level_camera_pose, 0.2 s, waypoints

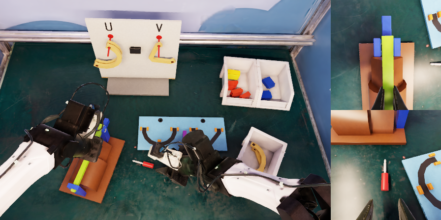R 17 810 251, -70 68 22, 29 -2 96, 34. L -192 761 289, 10 94 33, 96 0 -28, 13. Camera 859, 3 88 48, 100 -3 0
R504703313430568522529498596034 L452690322510594533596500472013

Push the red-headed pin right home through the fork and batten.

R504703312430568521529499596035 L452690322510594533596500472000
